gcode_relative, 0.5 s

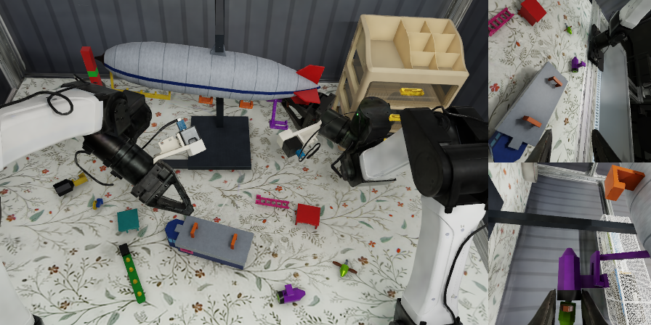R 476 -142 172, 62 78 9, -14 0 99, 22. L 225 65 145, -39 -74 -55, -69 -16 70, 37. Camera -122 2 696, 63 -6 -78, -4 -100 5

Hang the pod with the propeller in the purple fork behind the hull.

T1 G91 G1 X-0.5 Y6.5 Z1.1 A0.0 B0.0 C0.0 S10.7
T2 G91 G1 X0.0 Y0.0 Z0.0 A0.0 B0.0 C0.0 S37.8
